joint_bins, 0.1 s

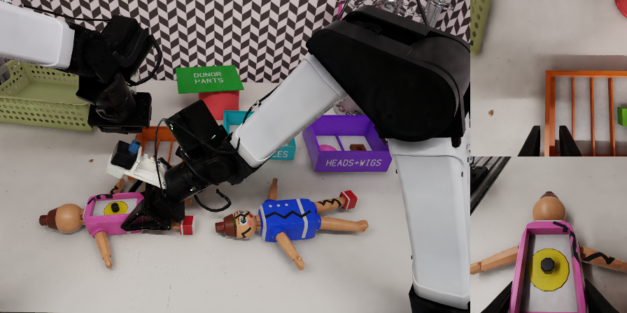R joints 50 116 59 15 -37 -29, 224 125 32, -10 83 -54, 99 11 -1, 60. L joints -28 99 69 -31 -15 -24, 387 148 87, 51 1 -86, 0 -100 -1, 17. Camera -157 -24 480, 76 -5 -65, -4 -100 3

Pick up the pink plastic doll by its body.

127 124 130 122 128 129 52 128 128 128 125 128 129 45
